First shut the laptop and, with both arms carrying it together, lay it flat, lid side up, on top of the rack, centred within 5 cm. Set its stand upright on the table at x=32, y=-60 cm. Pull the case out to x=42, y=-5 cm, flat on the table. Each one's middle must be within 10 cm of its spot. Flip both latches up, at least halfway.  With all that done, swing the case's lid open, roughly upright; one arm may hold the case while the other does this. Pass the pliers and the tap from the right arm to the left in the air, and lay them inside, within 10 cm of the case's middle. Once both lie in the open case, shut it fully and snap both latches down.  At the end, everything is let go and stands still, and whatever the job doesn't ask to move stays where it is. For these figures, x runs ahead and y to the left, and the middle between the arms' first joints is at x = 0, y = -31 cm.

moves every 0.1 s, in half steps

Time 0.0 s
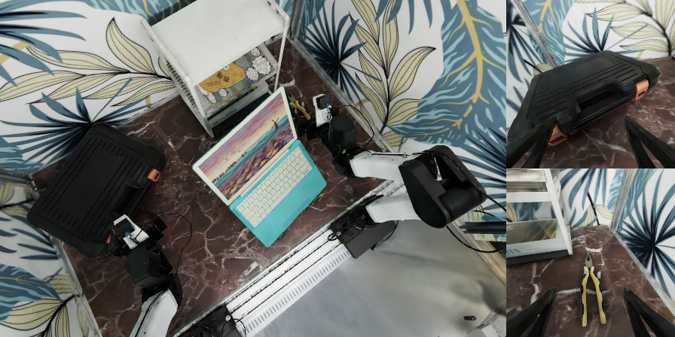C575 R553682355465540585592496539094 L414680264433528569574519564093

L520488516501510488500
L541478532500522478500
L555462547501530469487
L566454556503536463487
L574468555496538459478
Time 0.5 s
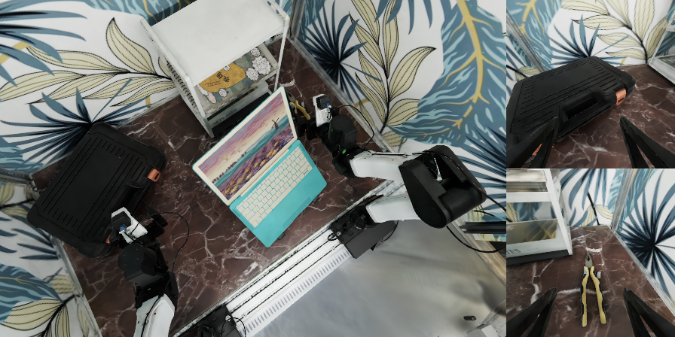C575 R553682355465540585592496539094 L420673270446533577583508554078

L579480548490540454485
L583480546488540453478
L582474543490540454485
L584468540490538454477
L585464538490538454485
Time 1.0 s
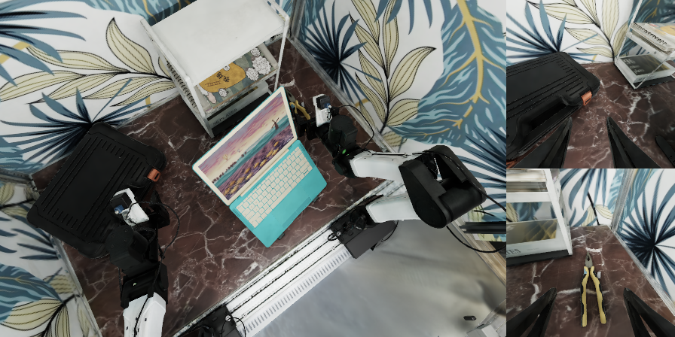C575 R553682355465540585592496539094 L433665280475546585593488534042

L585458538491538453477
L584458540490538454485
L585464538488540453477
L586468536486540452485
L586464534486540452483
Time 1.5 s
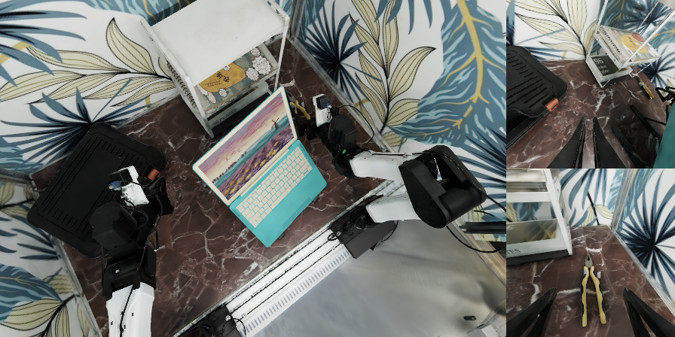C575 R553682355465540585592496539094 L446655289506551586593465514004

L587458532486540452491
L587454532485540454500
L588452530485540454500
L586452529485540454500
L586450526485540454500
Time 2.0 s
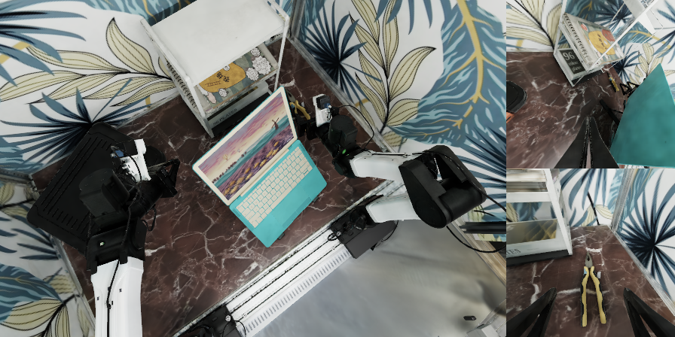C575 R553682355465540585592496539094 L459644298537550578583444497000

L585450524485540454500
L585448524485540454500
L565464510487530465500
L544482496490520476500
L526496486491512484500
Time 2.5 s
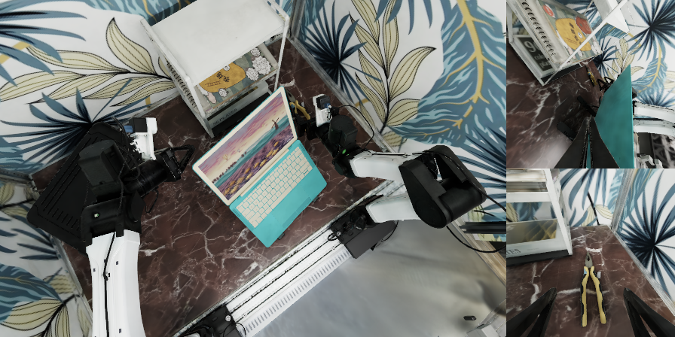C575 R553682355465540585592496539094 L469636303558545568569429487000

L517498490495508489500
L511496495497506493500
L509496497499504494500
L506496499
L504496501
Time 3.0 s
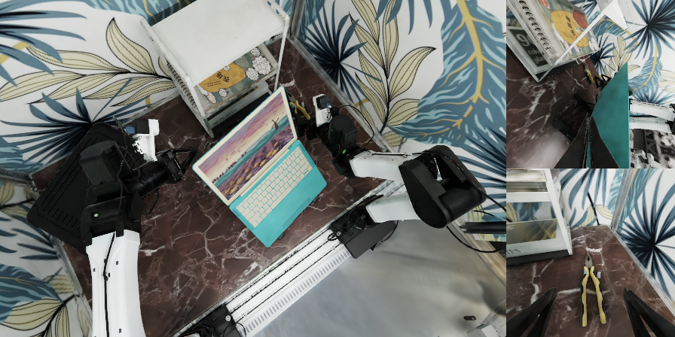C575 R553682355465540585592496539094 L470636302562544565566426487000

L503498502
hold
hold
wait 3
R504500493494494501500 L514486486
R511500488488486504500 L530474470
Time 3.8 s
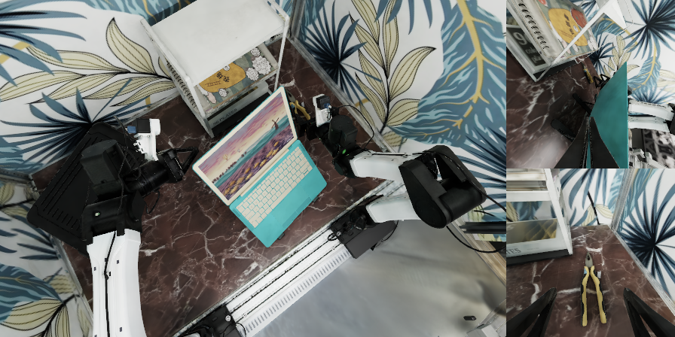C575 R554682355465541584592497540094 L472636302563544565565425487000

R512500482485480504500 L547462452
R511500476482476505500 L555452436
R500506476486478503500 L540458447
R495510472483476503500 L544458445
R496510471483476503500 L548464443
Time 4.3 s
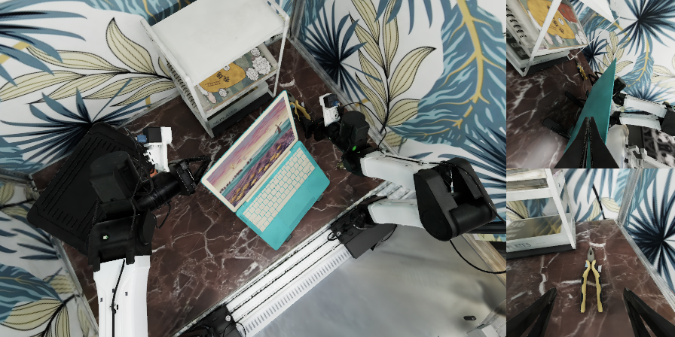C575 R557682353456546577588504547094 L481629293563543565566426485000

R500504476486478503500 L544476445
R498500477488478504494 L549478441
R497500476488476504494 L551484438
R496496478488478504500 L555490436494496501500
R495490479489476505495 L561498430492498504500
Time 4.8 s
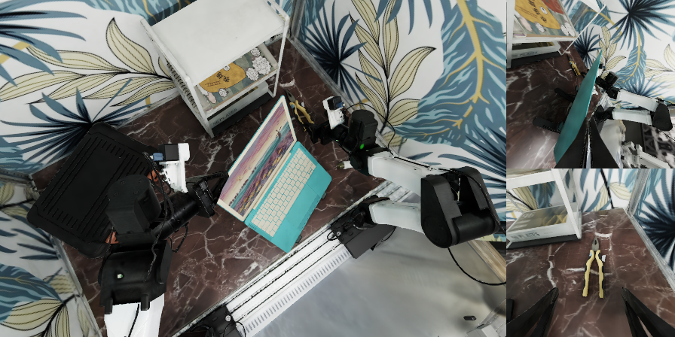C575 R559685349448552568583511554087 L493623282564542564566426483000

R493486481491476506495 L558508431488496507500
R495486482491476506500 L546516435488492511500
R495486479491476506500 L541524436487488513500
R493486478491476506500 L540530437487488513500
R493484481491476506500 L536536440487488513500
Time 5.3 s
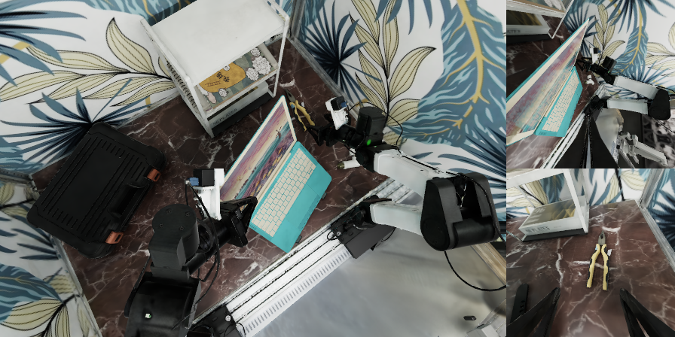C575 R560685346441555558577518561084 L508624269564549559568428485000

R495486479491476506492 L532548445488486514500
R496486478490476508492 L527558448488486514500
R495488475490476508500 L525562452490486515500
R493488474490476508500 L520566463493484514500
R493490474489474509500 L517568468494484516500
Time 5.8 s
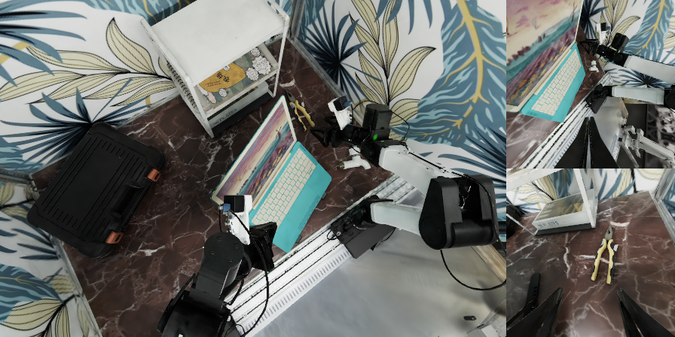C575 R561685343434557549570525567076 L518635257560559554573432492000

R492490476489476509500 L515566474496484514500
R493494474488476511492 L516566487497486512500
R491496470486476510492 L517568499499486512500
R494498469486476510495 L517570507501486510500
R493496471486476510495 L519574522501486513500
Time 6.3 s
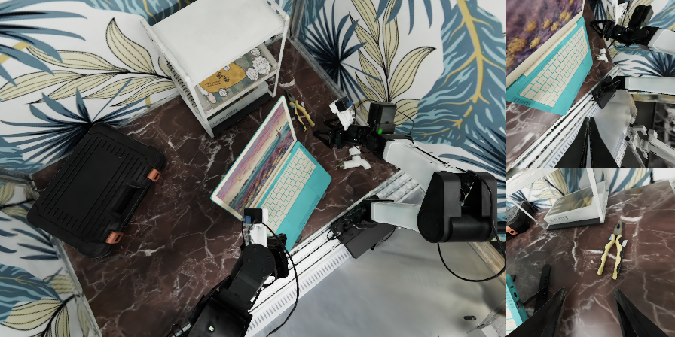C575 R562685340427557538562532571067 L526650252555567549578438497000

R493496471485476512500 L522576536502488516500
R491496470487478513500 L522572543503488517500
R492494468486478514500 L520570549506488516500
R492494466486478514500 L519568554507490514500
R491492470486478514500 L517564557508490513500
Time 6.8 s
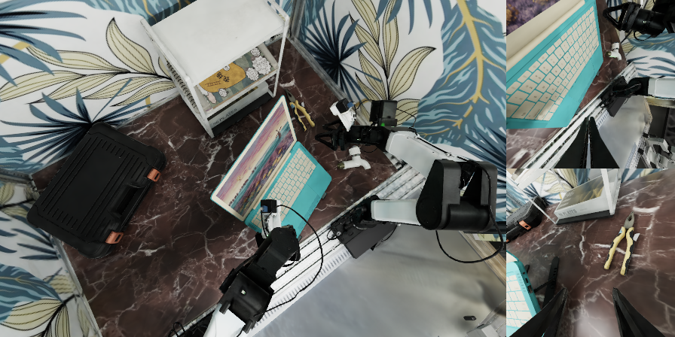C575 R562686337422557526554540574064 L532665258548574548584445501000

R491492467484478516492 L515564561509490516500
R491492467484478516492 L514558562510492514500
R491492467484480516495 L513548564513494513500
R490490464483478518500 L506546567514494514500
R488490461482478519500 L499548567515496517500
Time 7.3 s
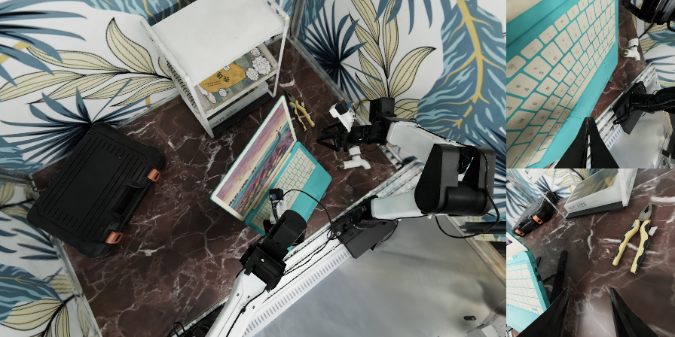C575 R562688334418555514544547576056 L537681267540579547588453503000

R489488466483482518500 L493534553513496516500
R488486463482482519500 L480536544512496515500
R488486461481480521500 L470536540510496517500
R489486459477478523500 L450524553512494515500
R488486456474478524500 L432516562509494511500
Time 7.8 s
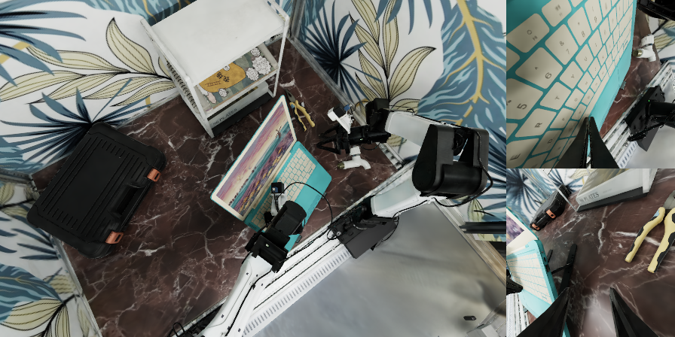C575 R561690329414551499532556577056 L536689272537580547591458501000

R488482453474478524500 L417504570511498509500
R488480453474480524500 L404506575508498510500
R490478454474482524500 L404510571507502512500
R489476459476486522500 L416514557504504512500
R490474464477488520500 L430518540501506513500
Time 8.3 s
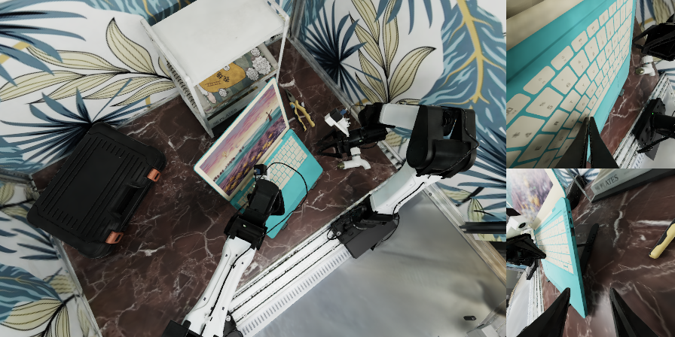C575 R560691324412544482517565574056 L524686285539577550590456497000

R492472473481494518500 L448522520498506513500
R493472478482496517500 L451522515498504513500
R492472480483496515500 L451524513498502513500
R492474483481496514500 L448524516498500513500
R494476484481498514500 L444526518497498515500
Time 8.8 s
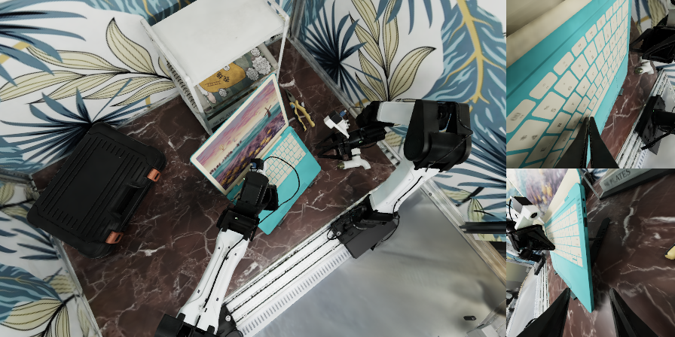C575 R560691321411540476511568573056 L521686288543576548589456490000

R494476484479498513500 L444526518497496515500
R492476483479498513500 L446528516497494515500
R493476486481500511500 L445528514496494514500
R494476484481500511500 L446528512496494514500
R494476487482500509500 L450530510494492516500
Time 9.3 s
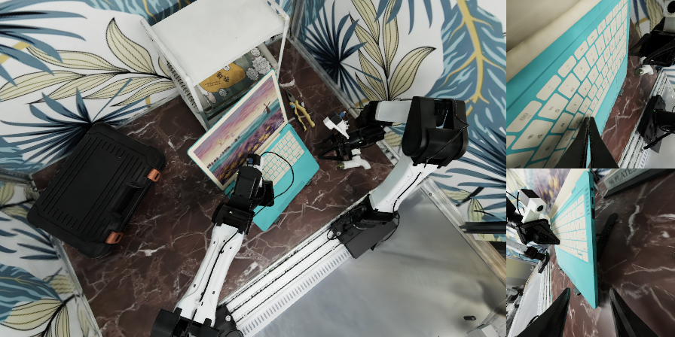C575 R559691320411537473507570571056 L519685291545576547589455488000

R493476488482502509500 L453530505494492516500
R494476491483502508500 L457530503494492516500
R494476491483502508500 L457530503496490514500
R494478491484502506500 L457530503496490514500
R497482491485502504500 L457530503496490514500
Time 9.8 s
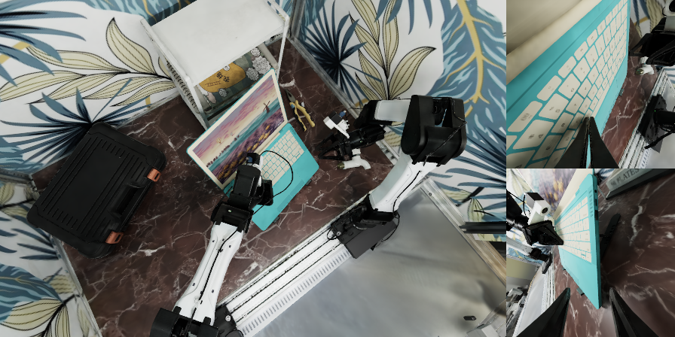C575 R559690319410534471505572569056 L518685291545576547589456487000

R497486491488502504500 L458530501496490514500
R499490494492502502500 L461530500496490514500
R499496497 L461530500496490514500
L462530499494490513500
L465530498494490513500
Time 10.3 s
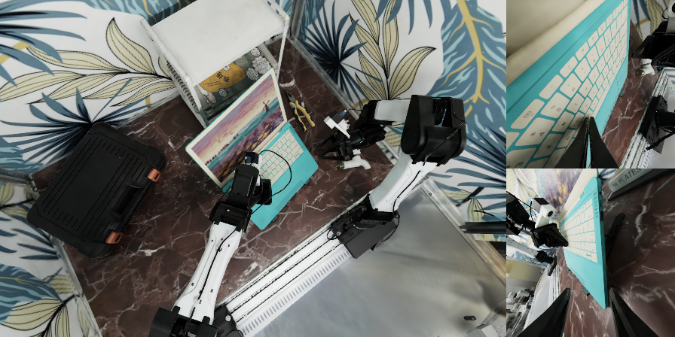C575 R559688318410531471505575566056 L517685292544576548589456487000

L466530497494490513500
L466530497494490513500
R499498504504500501500 L477506484494490513500
R498494511510498499500 L487480472494490513500
R498492513510498499500 L492468466494490513500
R499488516514500500500 L490444454496490509500
R497486515514500500500 L493418450501492503500
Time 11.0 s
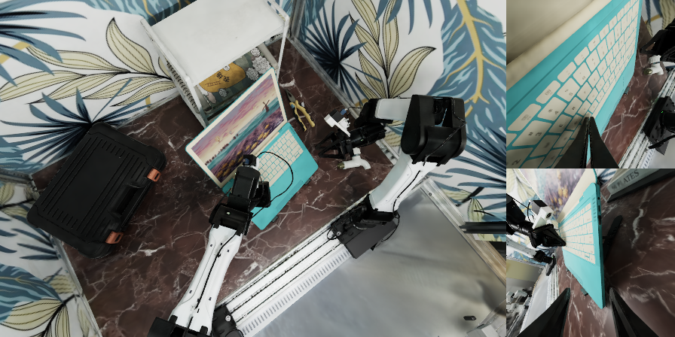C575 R559688320410532472505574567056 L514683289537580547592462493000

R497484515517500499500 L501400448504496498500
R497482519520498499500 L488400446506498494500
R496480521522498500500 L472412445504500493500
R494482520522498500500 L459426446504500493500
R495482518522498500500 L446438447504500493500
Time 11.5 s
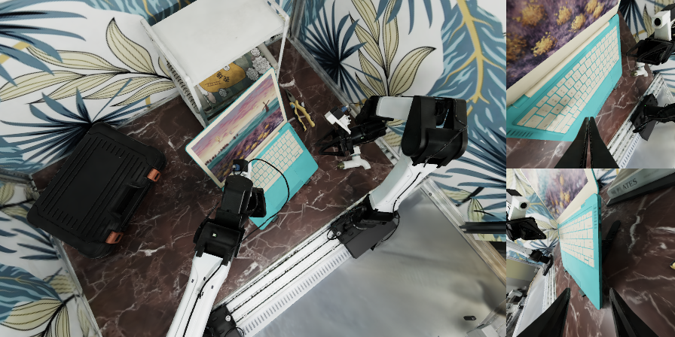C575 R558686322410533473505570571056 L508667282536578552592461495000

R495482518523498498500 L442446447504502493500
R496480521524498500500 L444450448506504492500
R494482523524498500500 L442452454507506490500
R496482524524498500500 L441456463508506488500
R494482523524498500500 L442460468508508488500
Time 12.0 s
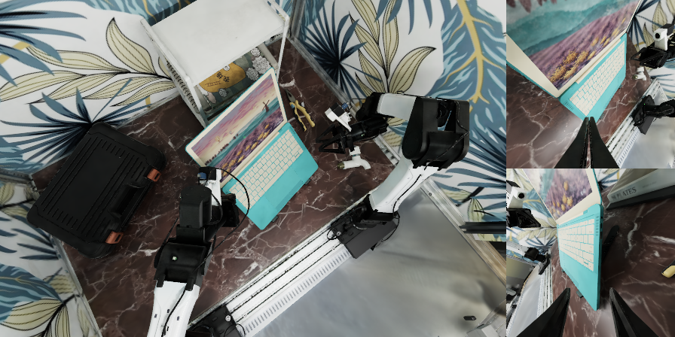C575 R558684324410535474504566575056 L491659277534575556591459500000

R494482523526498501500 L444464479508508488500
R493482524526498501500 L446466488509510487500
R495482526526500501500 L448464499511510488500
R495480526527500499500 L451456515516510484500
R495480526527500499500 L454452532517510482500
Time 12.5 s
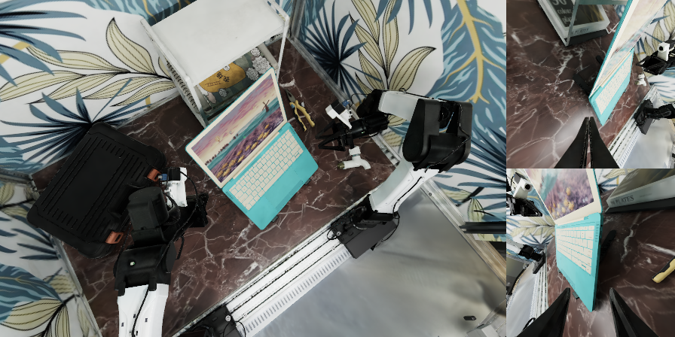C575 R557682327410537477504560580056 L474656278535572559589454503000

R495480526526498501500 L458456537516510480500
R494480527526498501500 L468458548517510478500
R494480527526498501500 L477456557519512475500
R493480524526498501500 L484454564521512473500
R493478524526498501500 L499448574522512471500
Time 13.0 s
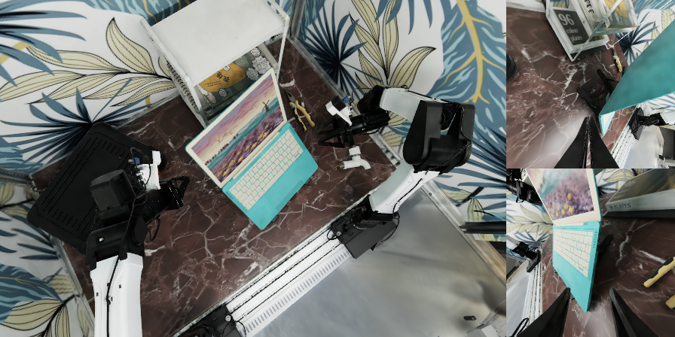C575 R557680330411539478503554584056 L462654289543565563582443503000

R495478526528500502500 L511440580524512471500
R495478526526500501500 L523436580524512471500
R494480523523500501500 L525442560520510477500
R494480523523500501500 L533444548519510479500
R494482520522500500500 L538446540515510481500
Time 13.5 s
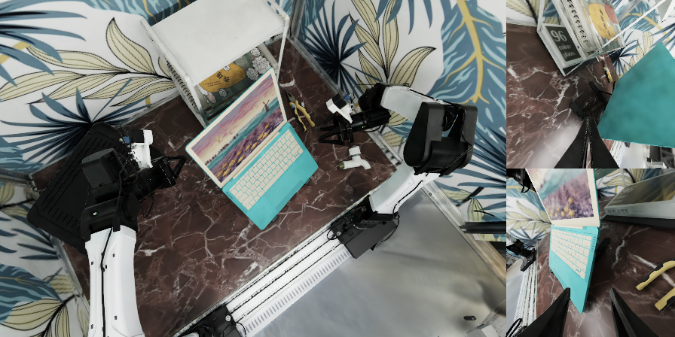C575 R557679332411540481503549587056 L460650302550555566575434498000

R495482518522500500500 L539448538515510481500
R495482518521500502500 L542454535514510483500
R495482518519500501500 L539458528513510485500
R495484518519500501500 L535460523513510487500
R495484518519500501500 L533458522514510490500
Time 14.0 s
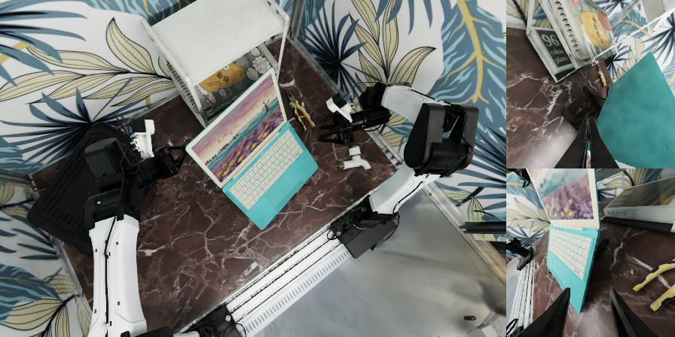C575 R556678332411541482503546589056 L463648307554551567571429497000

R496482517519500501500 L534458521514510490500
R496482517516500501500 L534460521514510490500
R496482517516500501500 L533462520512510489500
R496482517516500501500 L529464515511510491500
R496484514514500500500 L528464509512510493500
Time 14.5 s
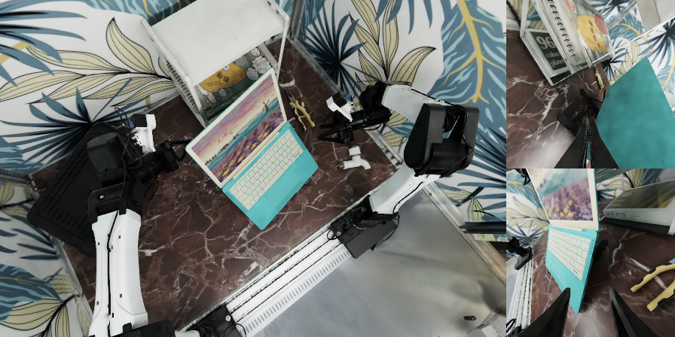C575 R556678333411542482503544590056 L464646310556548567568427496000

R497486512514500500500 L528466505511510495500
R497486512513500502500 L528466502511510495500
R499492509509500501500 L528466502511510495500
R498496506 L528468502511510495500
L523472501509508497500
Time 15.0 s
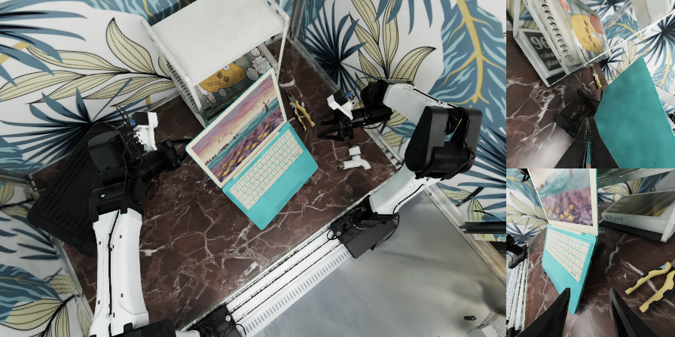C575 R556676335411542485502539592056 L466645311558546567567426492000

L513478502508506498500
L504482501506502499500
L500486500
L498492499
L498494499
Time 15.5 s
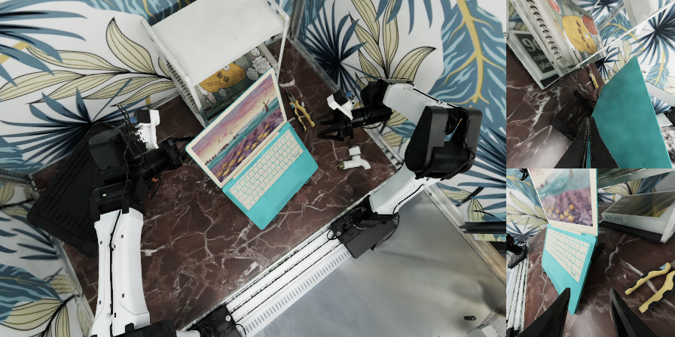C575 R556676335411542485502538592056 L468643311560544567566426489000

L498496496
L499496497
L499496497
L499496497
L498496496
L499496497
L498498499
hold
L498506499
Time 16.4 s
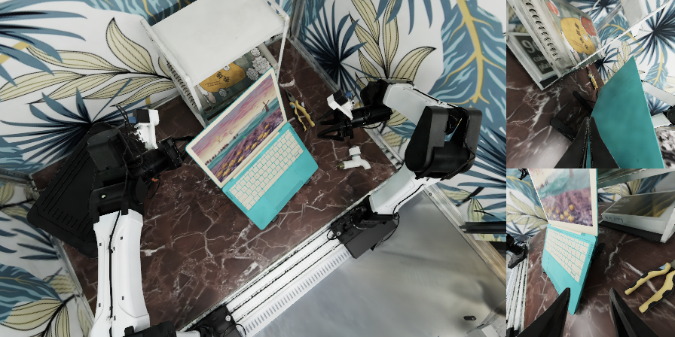C575 R556676335411542485502538592056 L468641311560543567566426489000

L498506499
L498506499
L498506499
L500506500
L513496487
L527486475
L540476462
L551464460
L556464456
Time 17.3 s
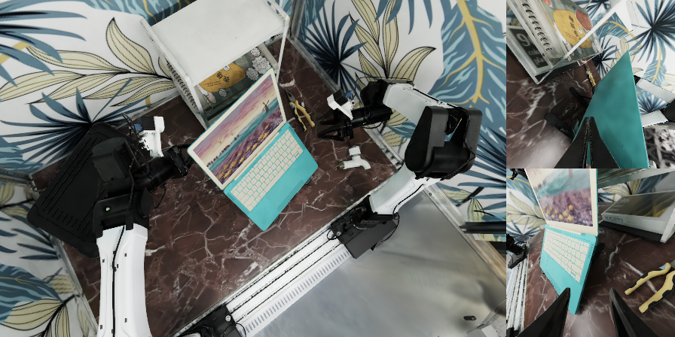C575 R556676335411542485502538592056 L473639305559544567567426490000

L560468454
L571468449
L576464448
L557470466
L555478465502500501500
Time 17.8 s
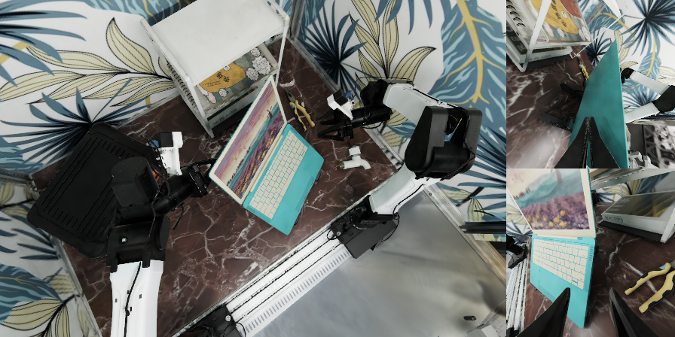C575 R556676335411542485502538592056 L485633294559545567567427490000

L554488462498500503500
L553500461495500504500
L559508455491500506500
L558522450487498508500
L554532452484496509500
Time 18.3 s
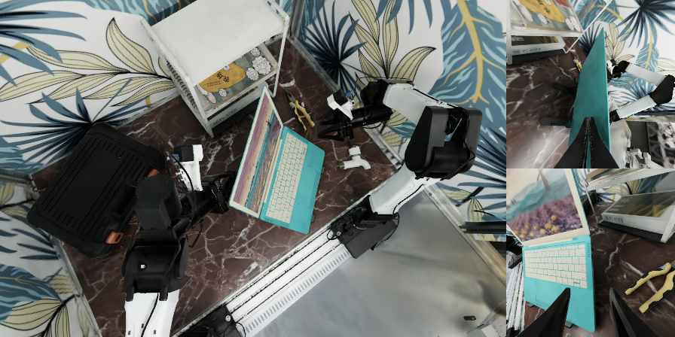C575 R556676335411542485502539592056 L497631285559547566570429488000

L553542449482496509500
L551552450481496511500
L546556454481496511500
L544562455481494511500
L543566457481494511500
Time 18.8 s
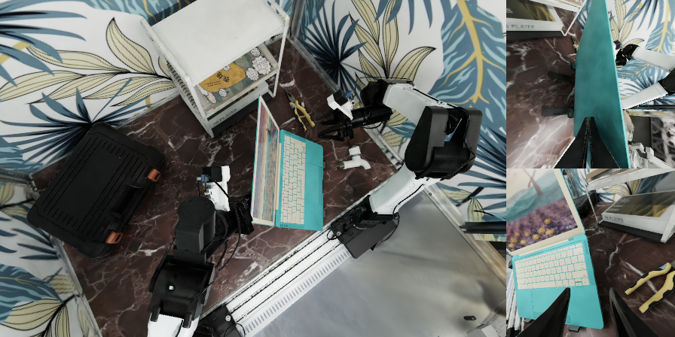C575 R556676335411542485502539592056 L508638274556555561574433493000

L538564461483494510500
L537568470485494512500
L536572478488494511500
L535578487487494513500
L533602498482494517500
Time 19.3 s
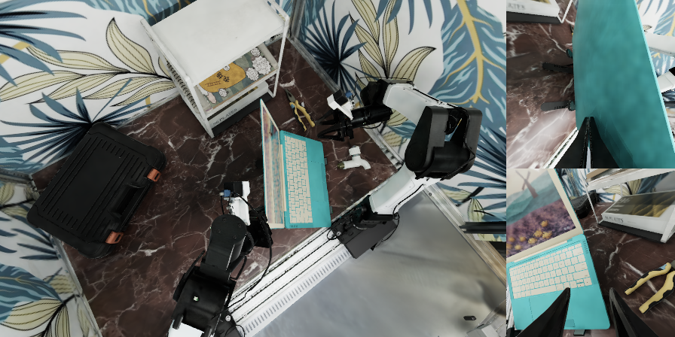C575 R556676335411542485502539592056 L517643269555557561575434493000

L530628506474494524500
L524646507469494528500
L523664508467494531500
L505652503468494529500
L504604515483492522500
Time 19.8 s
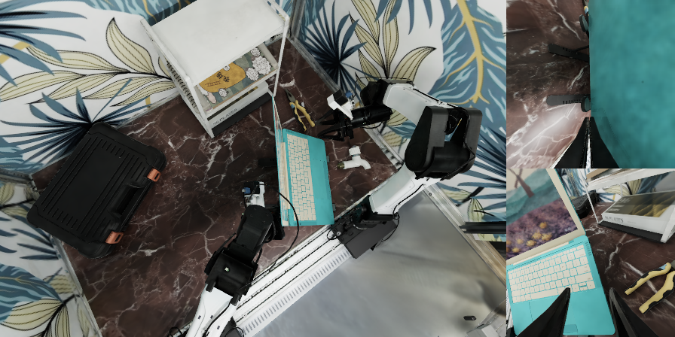C575 R556676335411542485502539592056 L523664270547570553582443502000

L510558528497494515500
L515572542499496516500
L514584551498496518500
L512572554501496517500
L509574552502498518500
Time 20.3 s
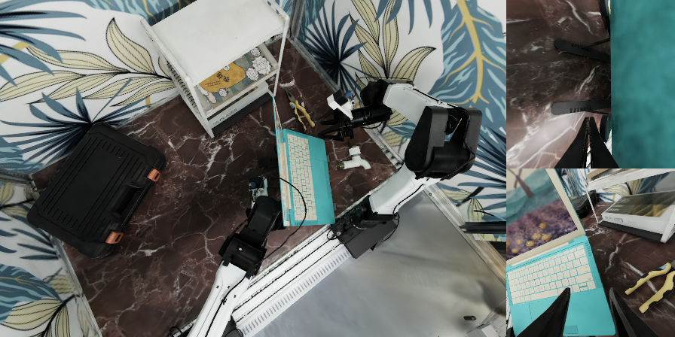C575 R556676335411542485502539592056 L524679275539576551587451506000

L503572553504500519500
L500550546506500516500
L491550542503500517500
L482550538505500518500
L460540548504498515500
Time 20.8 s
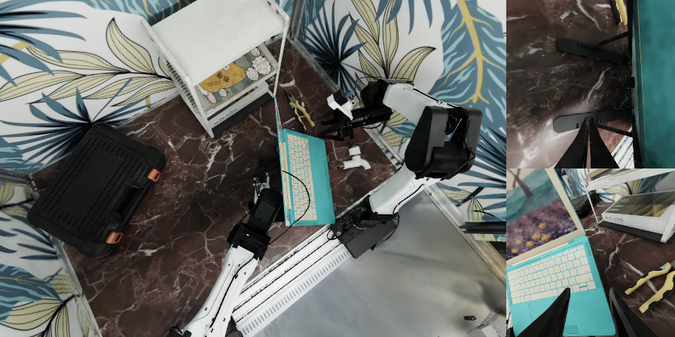C575 R556676335411542485502539592056 L524689281534579551591458505000

L442532555502500511500
L424516562502506508500
L420514562501514506500
L431518553498528506500
L441522542495538504500
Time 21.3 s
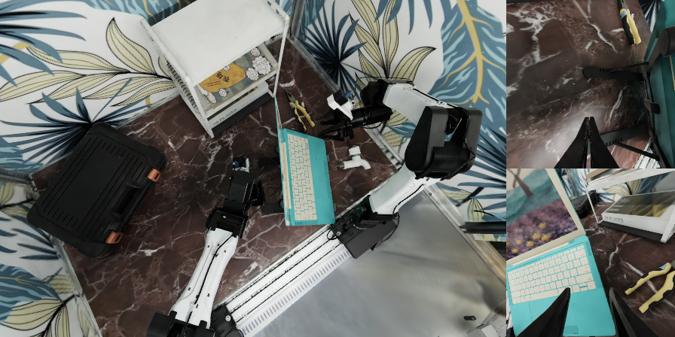C575 R556676335411542485502539592056 L508688293532578554592460502000

L446526541494544506500
L450526539492548504500
L472528520491538503500
L494528498490528501500
L515498474487518501500
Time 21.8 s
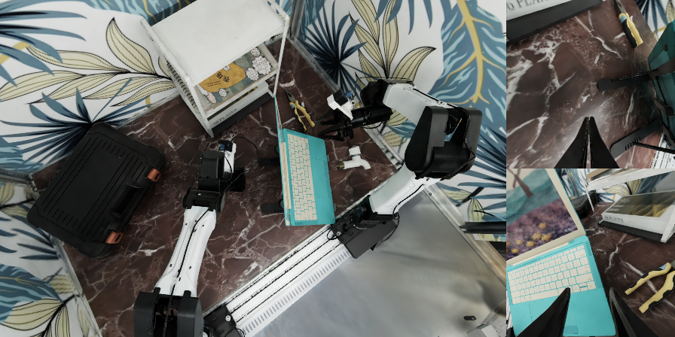C575 R556676335411542485502539592056 L498688301539578549592462487000

L526462469488514499500
L526424472493510500500
L524392475496508499500
L518414481
L511454483496504499500
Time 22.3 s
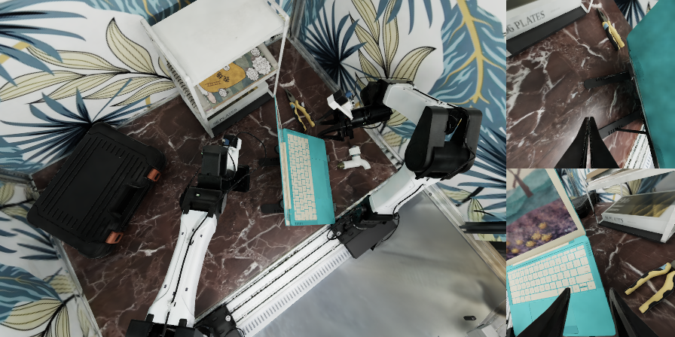C575 R556676335411542485502539592056 L501673299541577548591462482000

L506502480490502501500
L504522479487502501500
L506518484488502499500
L504518486490502501500
L505514489490502501500
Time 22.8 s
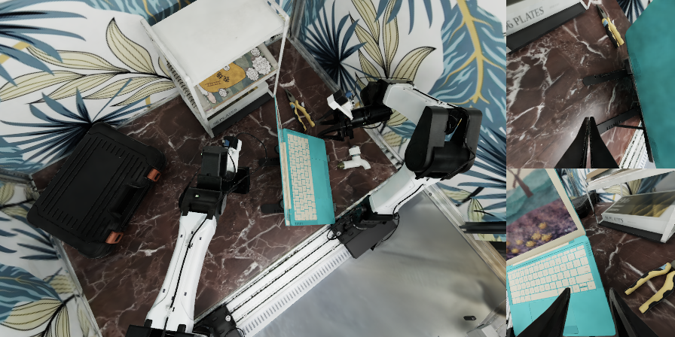C575 R556676335411542485502539592056 L501673297541579546591462483000

L506512494494502501500
L504508498
L502506504
L501506506
L500504507
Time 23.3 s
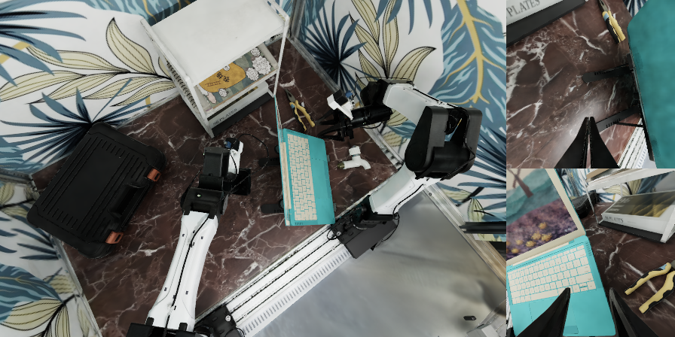C575 R556676335411542485502539592056 L502675296541580543591462484000

L498500506
L499494504
L499494504
L499496502
L499496502
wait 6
R510502471507496493486 L489480502502496497500
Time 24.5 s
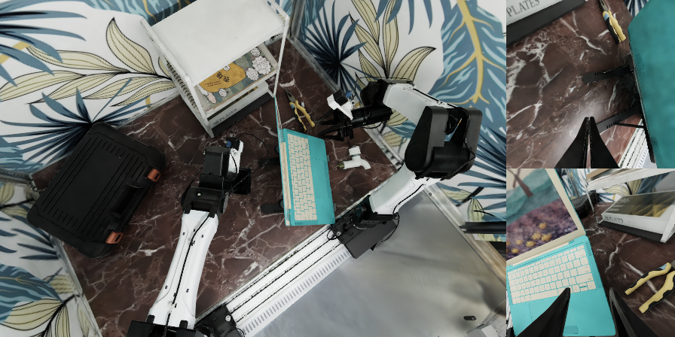C575 R556675335411542485502539592053 L502675296541580543591462483000

R519504443514494486486 L481464504503494492500
R526506426518490481493 L477454502504492491500
R533508419524486475488 L472440503504490491500
R541514421526484472488 L469430499505488489500
R540520423521484473493 L475432498502488489500
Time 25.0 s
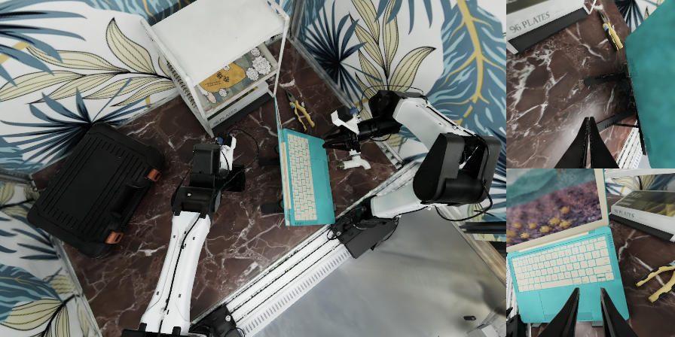C575 R559673322416553487501526597031 L498669298543577547590459486000

R540522416519480472486 L473430494503488488500
R542524412518478469487 L471432493502488487500
R536524421512480472493 L475442491501488488500
R534526417513480470490 L471436493501488488500
R533532411512478467490 L471432493501488488500
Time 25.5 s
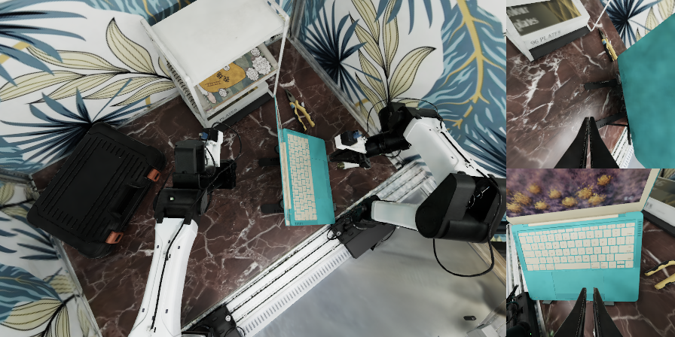C575 R564673308426567488494512599009 L493659299544574551588454491000

R528532422510482471500 L477440492501490488500
R520540424510484471495 L475440491501490488500
R511552423508486470495 L476440489501490488500
R506558422506488470500 L478442490501490488500
R497568440507492471500 L473438489501488488500
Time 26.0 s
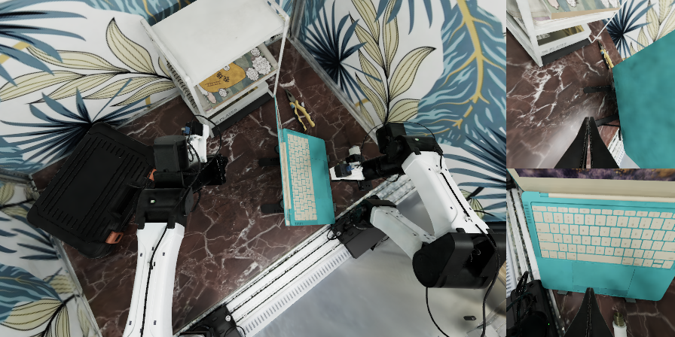C575 R565679292439578488484503599000 L487650300545570555586449495000

R489578459507500476500 L473436489502488487500
R486580471504504479500 L476438489501490488500
R483572493504510483500 L471432490502488487500
R478564514505512489500 L467426488503488485500
R473552515501514491500 L462422489502486482500
